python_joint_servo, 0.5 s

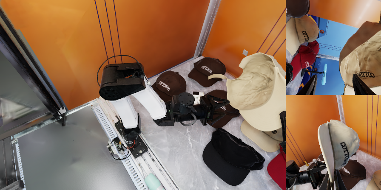R joints 27 76 53 26 -36 15, 317 -24 341, 44 90 3, 88 -42 -22, 4. L joints -31 79 17 65 -6 -104, 331 123 196, 90 -43 4, 7 23 97, 61. Camera -129 0 700, 35 54 -77, 83 -55 0
right.servo_j([0.477, 1.330, 0.929, 0.450, -0.636, 0.269])
right.gripper.move(0.004)
left.servo_j([-0.535, 1.387, 0.301, 1.126, -0.099, -1.809])
left.gripper.move(0.061)

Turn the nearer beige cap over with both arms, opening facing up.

right.servo_j([0.473, 1.322, 0.942, 0.463, -0.641, 0.274])
right.gripper.move(0.000)
left.servo_j([-0.515, 1.533, 0.469, 1.167, -0.057, -1.817])
left.gripper.move(0.030)
